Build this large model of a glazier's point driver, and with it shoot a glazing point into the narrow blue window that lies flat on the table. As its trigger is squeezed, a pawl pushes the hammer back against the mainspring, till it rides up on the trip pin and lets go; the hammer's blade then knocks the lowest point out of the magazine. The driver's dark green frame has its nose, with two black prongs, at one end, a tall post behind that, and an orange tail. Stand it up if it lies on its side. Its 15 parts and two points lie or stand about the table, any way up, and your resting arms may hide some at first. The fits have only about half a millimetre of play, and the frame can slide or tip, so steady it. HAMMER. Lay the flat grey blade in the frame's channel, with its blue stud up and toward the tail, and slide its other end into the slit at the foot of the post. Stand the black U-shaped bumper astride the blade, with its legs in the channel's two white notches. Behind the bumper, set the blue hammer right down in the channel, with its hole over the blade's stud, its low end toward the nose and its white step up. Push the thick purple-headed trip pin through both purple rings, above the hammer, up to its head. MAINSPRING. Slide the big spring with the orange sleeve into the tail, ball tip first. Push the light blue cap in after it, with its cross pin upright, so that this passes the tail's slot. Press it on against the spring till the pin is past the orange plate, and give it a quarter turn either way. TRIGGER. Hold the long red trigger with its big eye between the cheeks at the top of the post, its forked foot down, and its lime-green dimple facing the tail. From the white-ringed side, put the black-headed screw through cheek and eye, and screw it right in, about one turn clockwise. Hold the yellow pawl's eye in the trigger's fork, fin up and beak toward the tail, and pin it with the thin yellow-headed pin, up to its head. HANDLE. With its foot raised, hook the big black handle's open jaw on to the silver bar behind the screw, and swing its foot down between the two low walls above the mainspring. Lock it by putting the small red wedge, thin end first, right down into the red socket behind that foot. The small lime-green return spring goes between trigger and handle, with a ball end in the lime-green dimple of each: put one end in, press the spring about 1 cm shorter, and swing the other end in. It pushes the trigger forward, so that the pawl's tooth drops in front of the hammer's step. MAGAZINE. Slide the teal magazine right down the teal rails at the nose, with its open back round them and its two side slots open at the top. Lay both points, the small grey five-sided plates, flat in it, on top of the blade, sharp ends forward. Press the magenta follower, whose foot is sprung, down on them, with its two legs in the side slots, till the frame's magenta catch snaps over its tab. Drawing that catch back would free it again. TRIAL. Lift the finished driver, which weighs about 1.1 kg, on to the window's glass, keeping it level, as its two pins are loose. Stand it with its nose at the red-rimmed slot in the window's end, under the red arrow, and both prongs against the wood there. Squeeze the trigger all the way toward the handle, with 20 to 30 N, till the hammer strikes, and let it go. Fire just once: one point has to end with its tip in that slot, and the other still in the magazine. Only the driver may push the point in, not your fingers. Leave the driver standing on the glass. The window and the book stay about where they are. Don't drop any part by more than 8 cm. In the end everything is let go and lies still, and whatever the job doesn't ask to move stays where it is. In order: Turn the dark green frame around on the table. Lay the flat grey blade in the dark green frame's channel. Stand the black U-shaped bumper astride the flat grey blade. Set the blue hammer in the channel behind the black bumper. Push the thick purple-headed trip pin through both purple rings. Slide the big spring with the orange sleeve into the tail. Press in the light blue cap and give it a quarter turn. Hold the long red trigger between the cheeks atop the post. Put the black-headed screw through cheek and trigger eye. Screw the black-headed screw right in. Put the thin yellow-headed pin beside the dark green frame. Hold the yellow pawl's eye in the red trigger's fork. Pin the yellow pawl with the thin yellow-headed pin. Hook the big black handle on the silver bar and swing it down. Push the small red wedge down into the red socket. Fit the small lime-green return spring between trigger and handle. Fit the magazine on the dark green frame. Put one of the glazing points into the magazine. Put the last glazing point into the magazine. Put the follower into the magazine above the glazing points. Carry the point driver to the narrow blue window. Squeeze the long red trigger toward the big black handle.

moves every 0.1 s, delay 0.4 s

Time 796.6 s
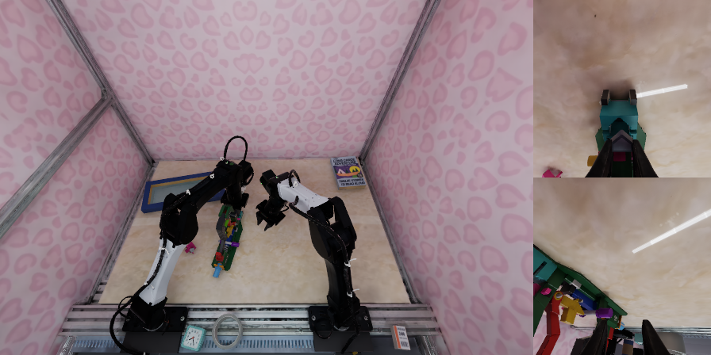C550 R496702355464591479576516437031 L469707374498600491598500479019

L496508501
L496508503503500500490
L499501507505500499490
L499497507505500499490
L499497507504500499490
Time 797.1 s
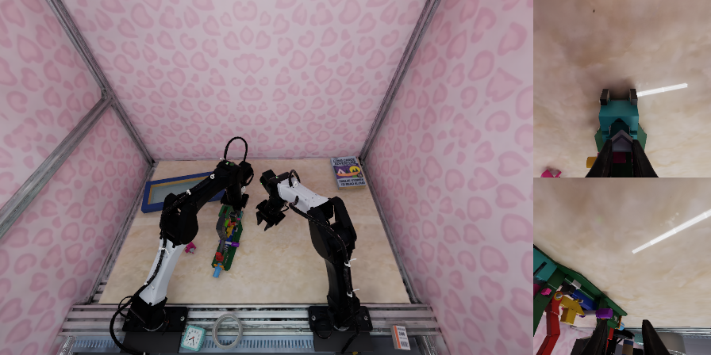C550 R496702355464591479576516437031 L468710372496599488598501479019

L498497506504500499490
L498497506504500499490
L498497506504500499490
L499497506503500499490
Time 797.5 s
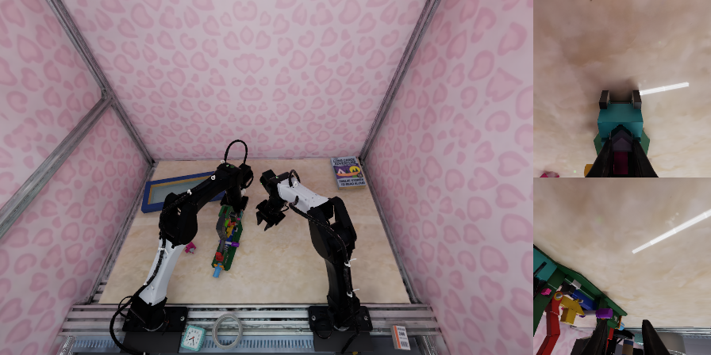C550 R496702355464591479576516437031 L468711372497599489598501479019

L498497505
L498497505
L499498504
L499498502
L500497499
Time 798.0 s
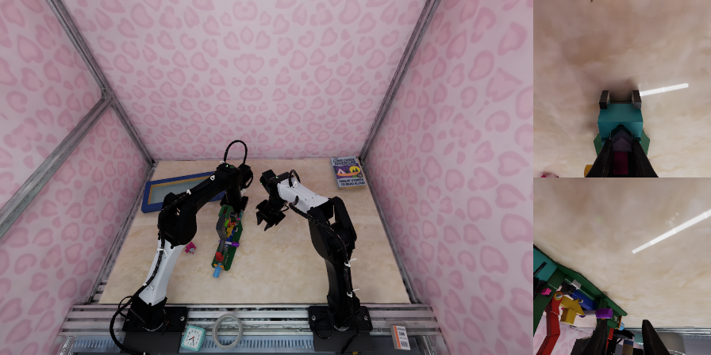C550 R496702355464591479576516437031 L468711373498599490598500479019

L499497499
L499497499
L500497499
L500497500
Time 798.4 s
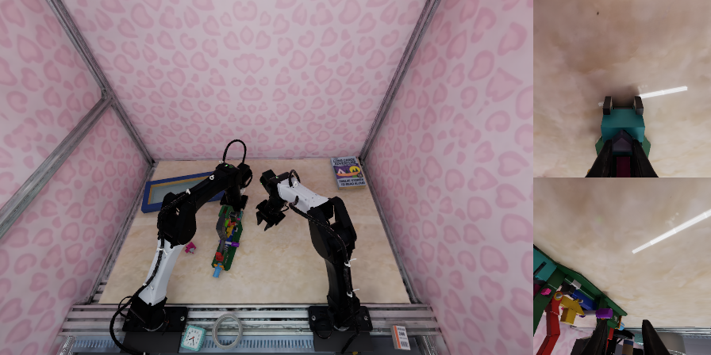C550 R496702355464591479576516437031 L468711374498600492598500480019

L500498500
L500498499
L500498499
hold
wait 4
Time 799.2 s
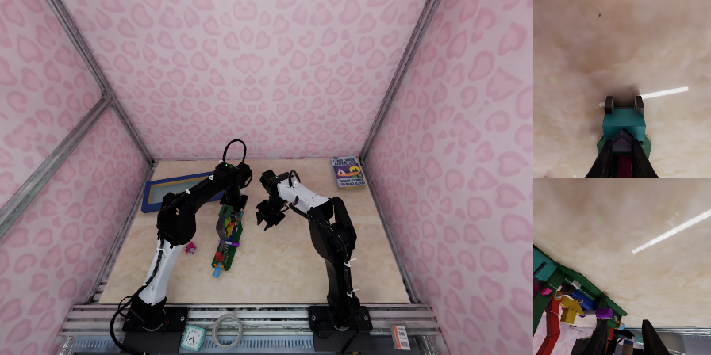C550 R496702355464591479576516437031 L467710374498600492598500479019

L502500497
L504499496501501500490
L504499497
L504500497
L503502500
L503503500
L503503500
L503503500
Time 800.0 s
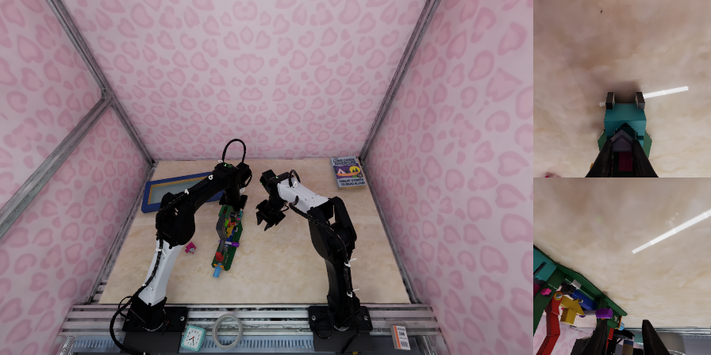C550 R496702355464591479576516437031 L467709374498600493598500479019

L503503500
L503503500
L503502500
L501501500
L500501500
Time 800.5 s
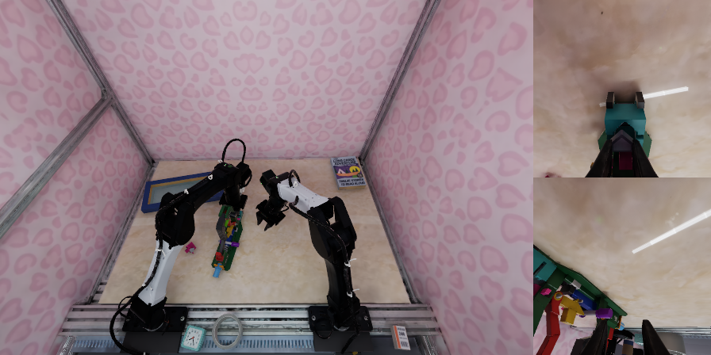C550 R496702355464591479576516437031 L467709374498600493598501479019

hold
hold
L499501500499499500514
L500501500499500500507
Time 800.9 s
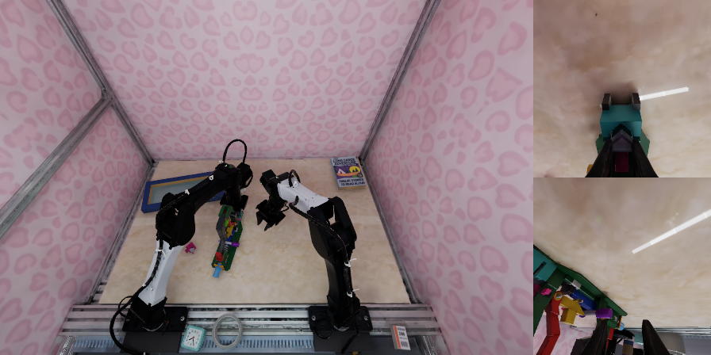C550 R496702355464591479576516437031 L468710374498600494598501478019

L500501500499500500505
hold
hold
hold
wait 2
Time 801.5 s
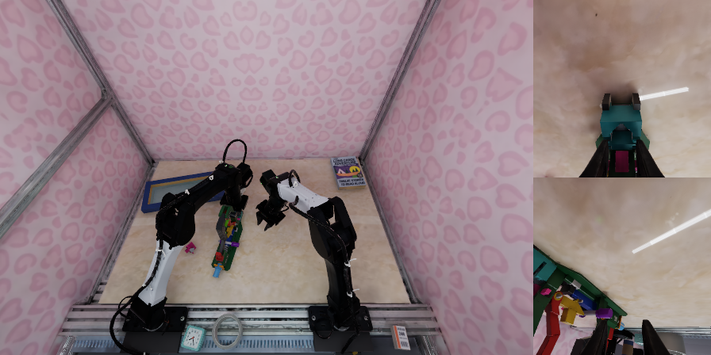C550 R496702355464591479576516437031 L468710374498600494598501478026

L500502499
L500503499
L500503499
L500503499
L500503499
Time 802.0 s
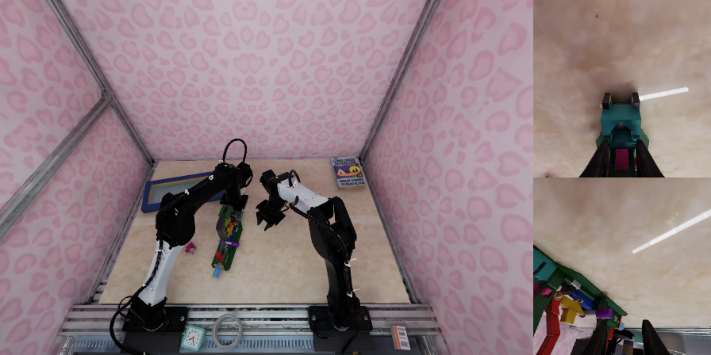C550 R496702355464591479576516437031 L468709374498600494598500478026

L500503499
L500503500
L500503500
L500503500
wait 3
R497496494502497500500 L500496500
R494492488504493500500 L500492500
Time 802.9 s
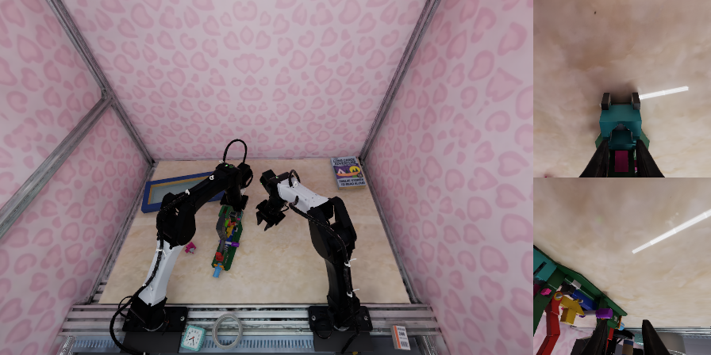C550 R496702355464591479576516437031 L468710374498600493598500478026

R491484479509488499507 L498484501500499499500
R488473472515482500507 L495476503
R487462469519479501511 L489475504500498495500
R487458471521478502508 L482477505499497493500
R489461473521479501511 L473478505498496489500
R491467471520479500507 L469472506499495486500
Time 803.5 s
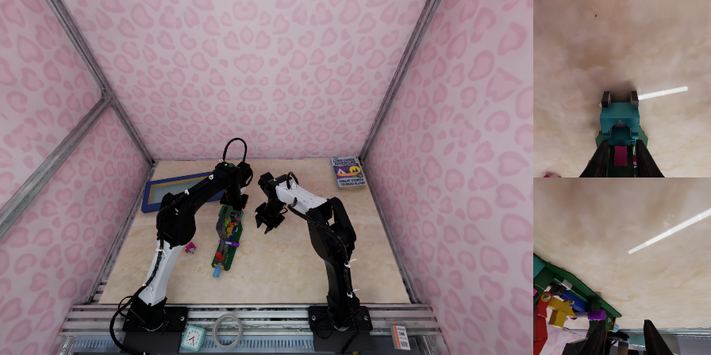C550 R495702349468592479581515444038 L469706374499600494598500478026

R492469470520479499511 L467463507501495482500
R492468470520479499508 L468456511504496479500
R491469474519480499505 L468456507506495479500
R490472478518481499500 L468459503507495481500
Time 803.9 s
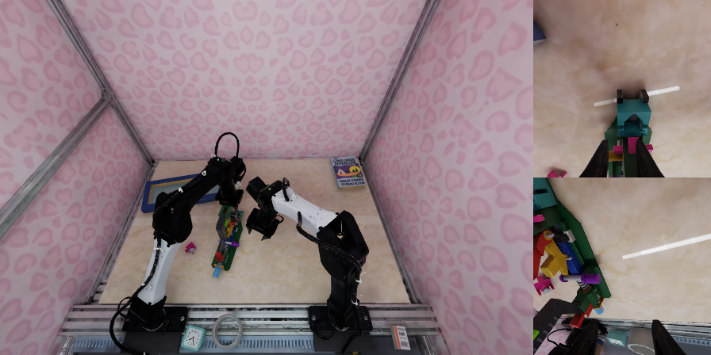C550 R490691339471595489591524467052 L461704377506599490598492484026

R492478485515485499500 L475466498507496484500
R486482491514487499500 L477468494510495488500
R478482495515487501500 L475470490512494491500
R471480496516486502500 L471469487514492493500
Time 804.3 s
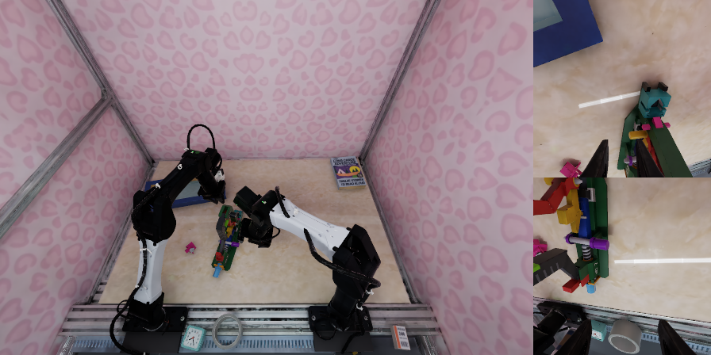C550 R486684328473596498596527492060 L448695379524597491597475494026

R465483498516485502500 L467466490516490494500
R462487501515486502500 L465467492517490494500
R461490502515486502500 L466470493517490495500
R457489502517485502500 L471475494515491496500
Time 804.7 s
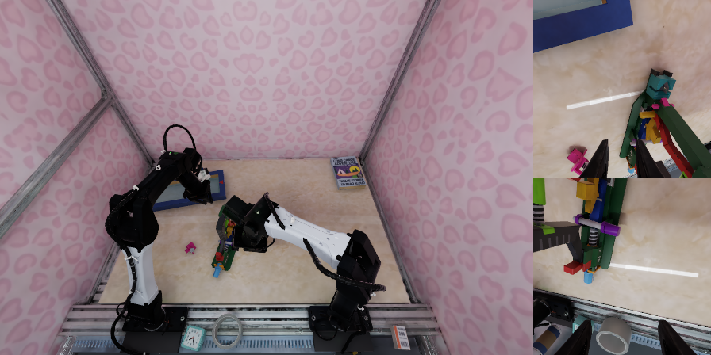C550 R481681323475597505597524508060 L439689374532595497595468501026

R452487500518483503500 L476478495514493496500
R459486502516486504500 L486482499511496497500
R459487502516485504500 L493486502509498498500
R457486502517485503500 L499489504508500498500
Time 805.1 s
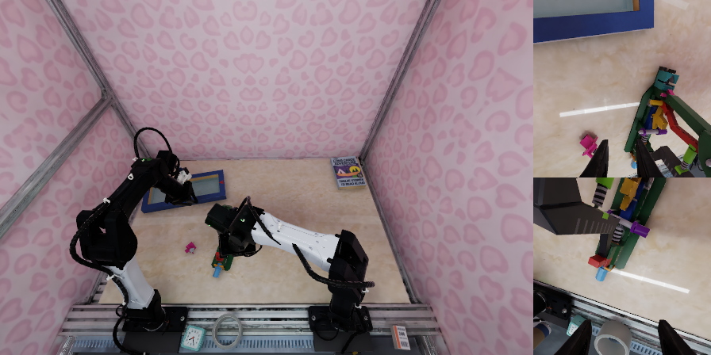C550 R471681321476596511595520525060 L427682369535593512593464509026

R460486503515487503500 L501491503507501498500
R459495506515487504500 L501491503506501499500
R461504511515487503500 L500490503507501499500
R464504513513489504500 L500489503507501499500
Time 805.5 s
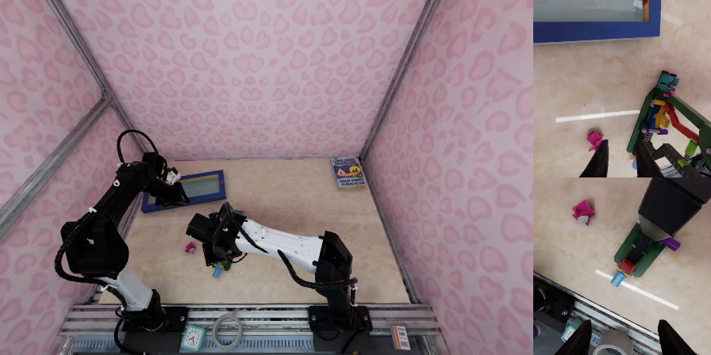C550 R460680319474595519589516542060 L423680368535592517592463512026

R463509518512491505500 L500490502506501499500
R464511521511491506500 L500493502504501499500
R461514525512492506500 L500498502
R467508521510493506500
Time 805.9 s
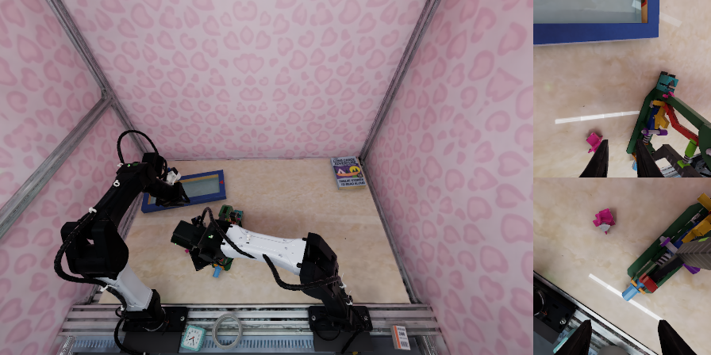C550 R451685320473593524583510555060 L423680369536591519592462511026

R466509522510493506500 L500502500
R465508524510493507500 L500502500
R461511527511493508500 L500502500
R467508523510494507500
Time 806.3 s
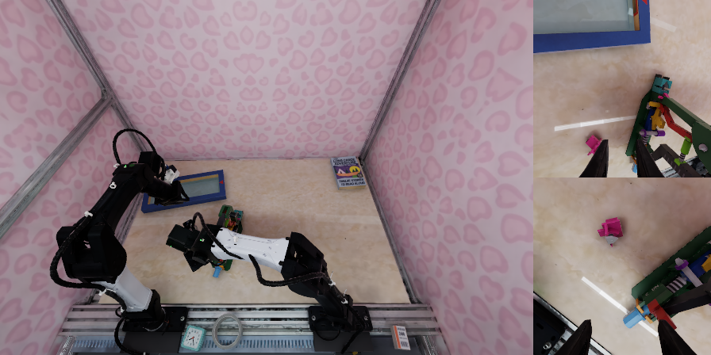C550 R444694323472592527578505562060 L423677369537590523592461508026

R470505520509495507500
R471500519509495507500
R470497519509496508500
R472498518508496507500
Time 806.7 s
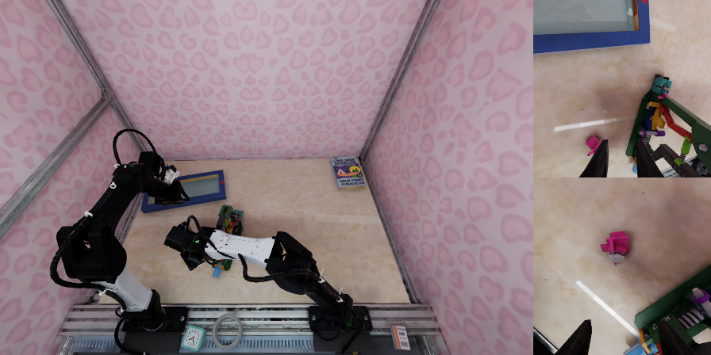C550 R438703328471591529574502567060 L423677369537590523592461508026

R476497517507497506500
R478495515507497506500
R481492513506498506500
R482491512506499506500
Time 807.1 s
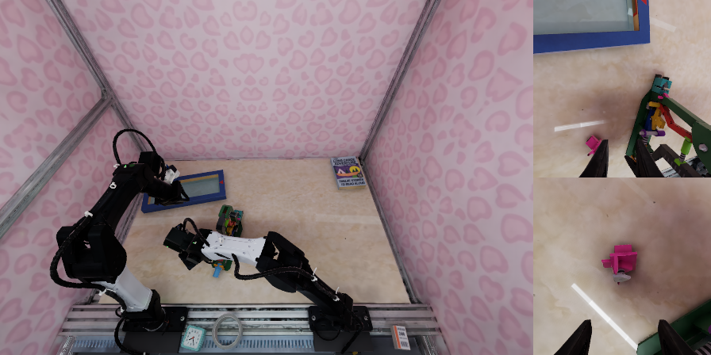C550 R433707331468590531571500571060 L423677369537590523592461508026

R482491512506499506500
R482492513506499506500
R482494513505499506500
R483492512505499506500
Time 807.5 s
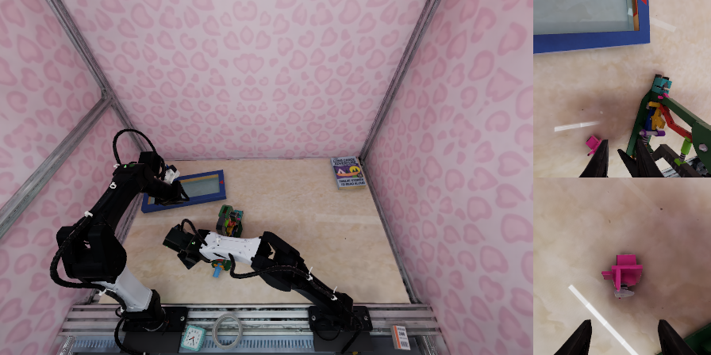C550 R431710332467589532569499573060 L423677369537590523592461508026

R485490511505500506500
R486487509505500506500
R486486509504500506500
R487487509504500506500
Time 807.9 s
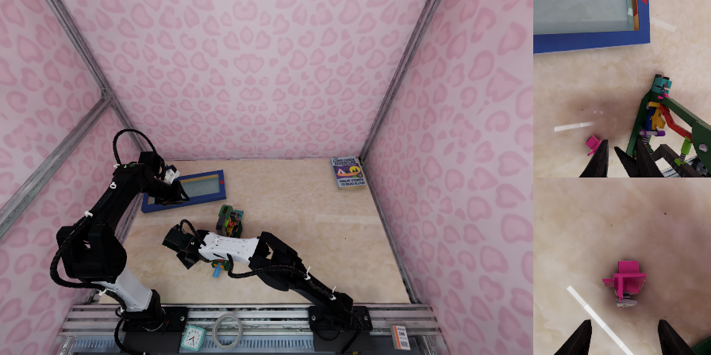C550 R429712333467589532568498574060 L423678369537590522592461508026

R487487508504500506500
R490490507504500505500
R493493505503500503500
R496496503
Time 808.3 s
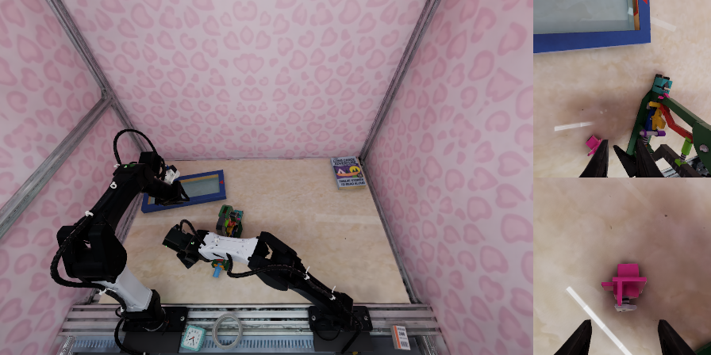C550 R428711334466588533567498574060 L423678369537590522592461508026

R498497502
hold
hold
hold
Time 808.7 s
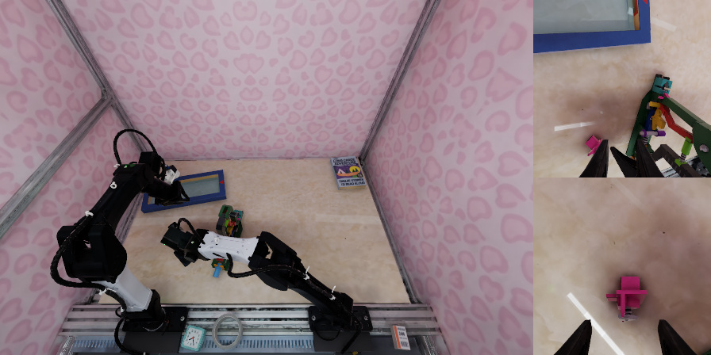C550 R426709336462585536567499574060 L423678369537590522592461508026

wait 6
R498506502
R496511504
R496510504
R495510504
R494507504500500501500
R492504504
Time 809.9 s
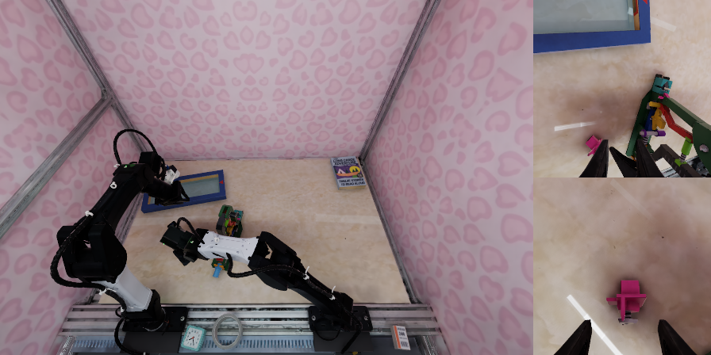C550 R425710336462585536568498574060 L423678369537590522592461508026

R494502503
R494503503
R494503503
R493504504500500501500
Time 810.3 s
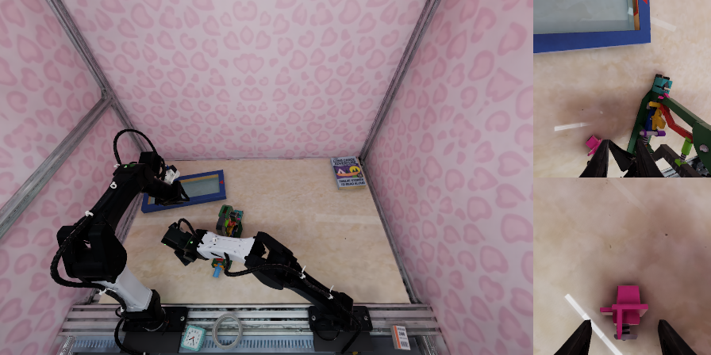C550 R425714338464586536568498573060 L423678369537590522592461508026

R494505504
R495504502
R498502500
hold
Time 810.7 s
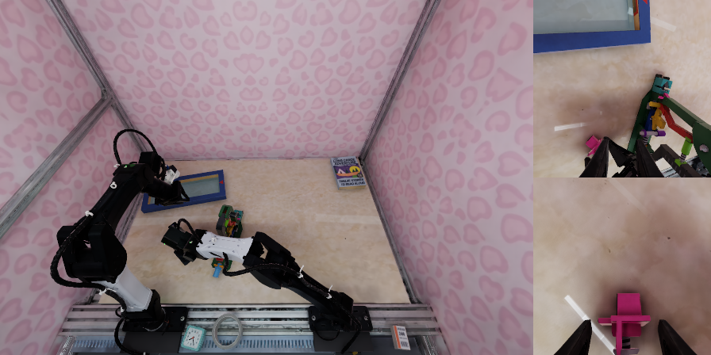C550 R423716339464586536568498573060 L423678369537590522592461508026

R499498499
R499498499
R499498499
R499498499
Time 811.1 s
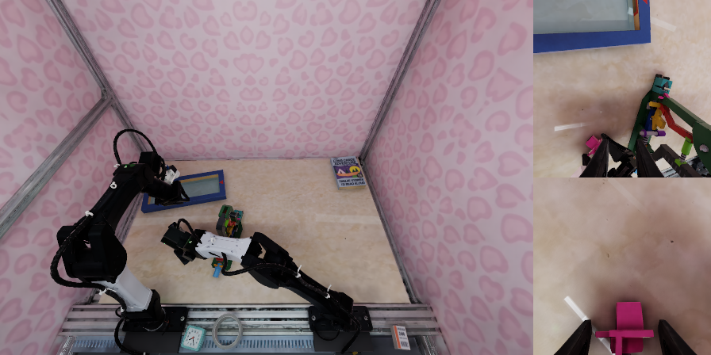C550 R423717340464586536568498573060 L423678369537590522592461508026

R499498499
R499498499
R499498499
R499498499
R499498499
hold
R499498499
R499498499499500500460
R499499500499500500460
R499499499499500500460
R501502499499500499461
R502504499499500499461
R502503499499500499461
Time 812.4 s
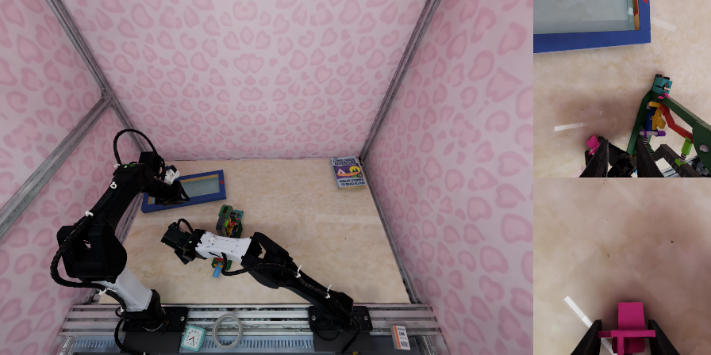C550 R422716340463585536568498573040 L423678369537590522592461508026

R502503499
R502503500
R501503500
R501502500
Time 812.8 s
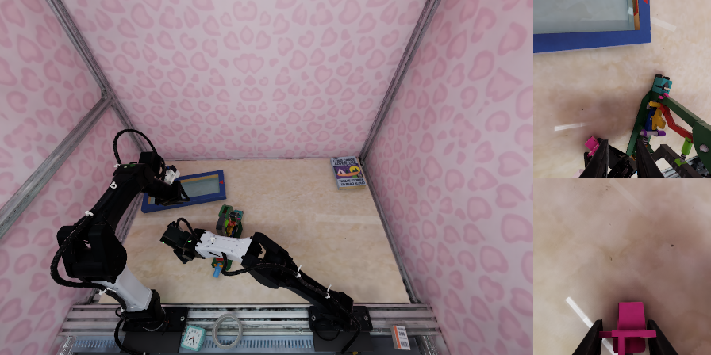C550 R422716340463586536568499573040 L423678369537590522592461508026

R501502500
hold
R501502500
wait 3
R501502500
hold
hold
R501495500 L507498501501503498500
R501488500 L515496503502506496500
R505475495501499500490 L529491507504511491500
R508461490503497501490 L539487509506516487500
R505460491503497502490 L535489507505515489500
R513451487506496504490 L533489506506515489505
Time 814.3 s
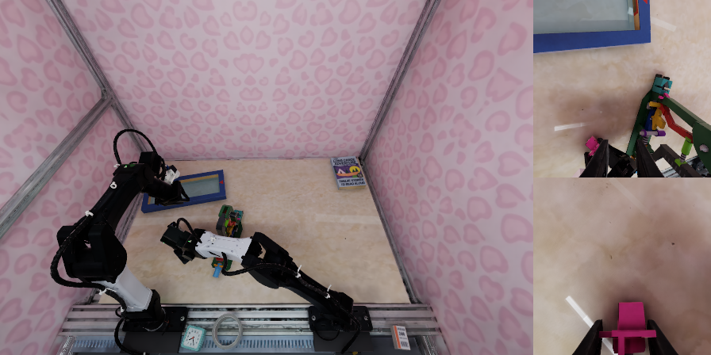C550 R422716339464586535568498573040 L423678370537590522591460508026

R518446484508494506490 L532489505506514488505
R525445478510493507490 L535488506507515487500
R510448486510494509490 L529489505506513490500
R506447488512494511490 L529488506507513490500
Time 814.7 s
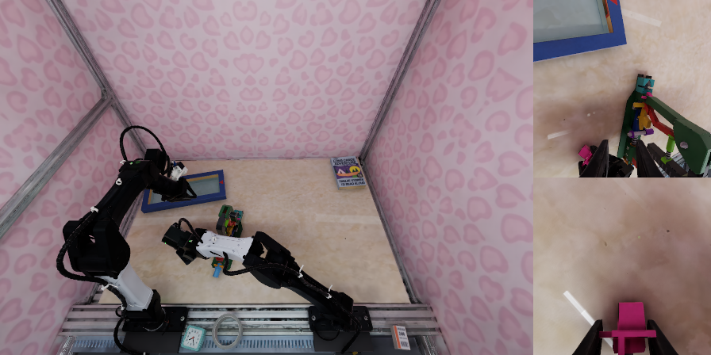C550 R426714338466587535567497574040 L432675372548585521588452497027

R509450488512494511490 L530487508507513489500
R521453482512493508490 L534486508508515488500
R513454487511494508490 L529489506507513489500
R511450487512494510490 L529488505507513489506
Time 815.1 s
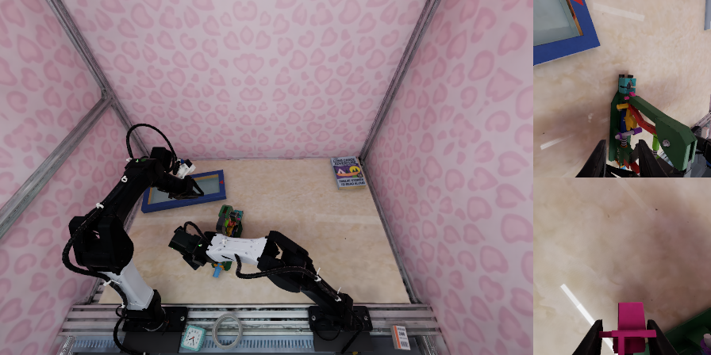C550 R434706331462585536563495578040 L439673373557580518582445487030

R514452487512494510490 L530487506507514488506
R523454482512494508490 L535485508508515487500
R515457487511495508490 L530488504507513489500
R514455487511495509490 L529488502506513488500
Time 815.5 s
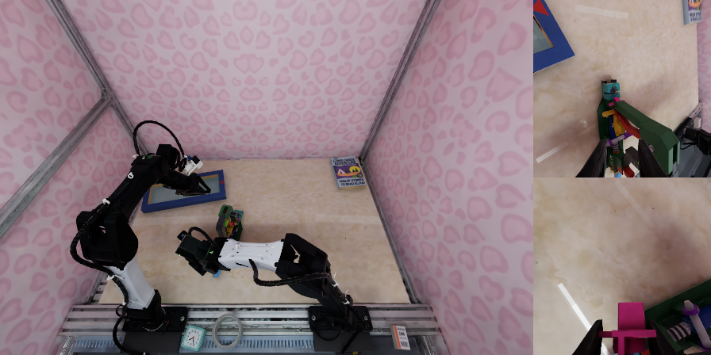C550 R442699326458582539558492581040 L445672375565575514576439477032

R517456486512495509490 L530485504507514488500
R525457482512494508490 L534484506508515486500
R518460486510495508490 L529487502506513488500
R517458487511495509490 L529488499505513488500
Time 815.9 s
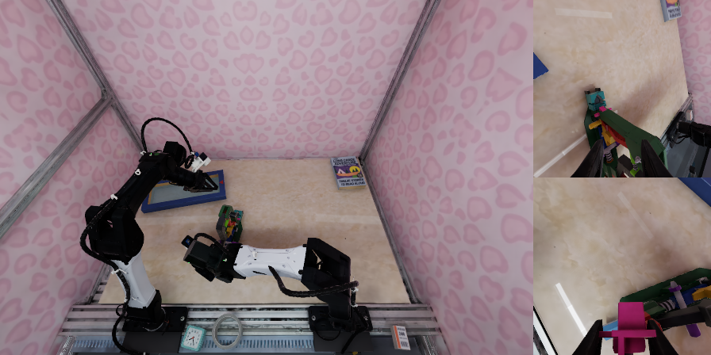C550 R449691320452578541553488584040 L452670378572568510567434467035

R520461487511495508490 L529486500506514488500
R527461482512494507490 L533485502506515487500
R520464487510496507490 L527488498505513488500
R523464499511495508490 L524489496503512489500
